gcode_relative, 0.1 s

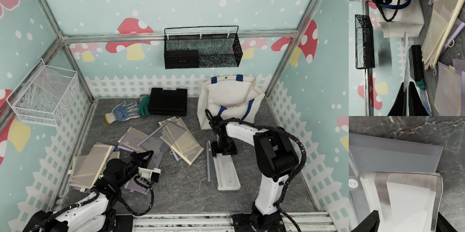R 306 -213 27, 0 -13 -99, 2 -99 13, 70. L 251 134 152, 73 -66 -15, -12 10 -99, 1. Camera -150 27 886, 64 0 -77, -1 -100 -1

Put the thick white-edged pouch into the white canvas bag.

T1 G91 G1 X-0.3 Y-0.5 Z0.5 A0.7 B0.0 C-0.1 S91.7
T2 G91 G1 X0.0 Y0.0 Z0.0 A0.0 B0.0 C0.0 S0.0
